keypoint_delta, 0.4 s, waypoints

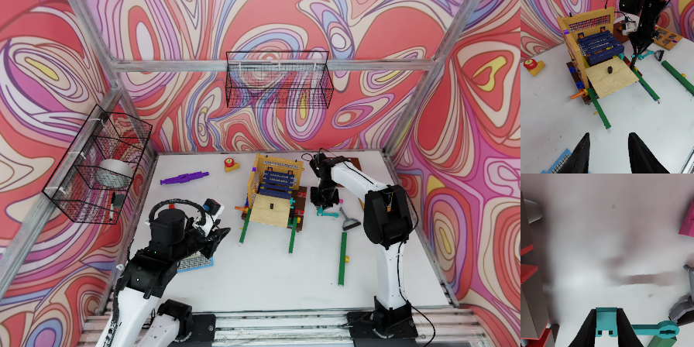R 233 853 521, 1 100 -2, 99 -1 -11, 19. L -113 647 332, 56 52 65, 76 -1 -65, 33. Camera 905, 0 77 63, 100 1 0

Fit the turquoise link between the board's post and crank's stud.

R501489498517499503479500507 L500500500503500498496500503
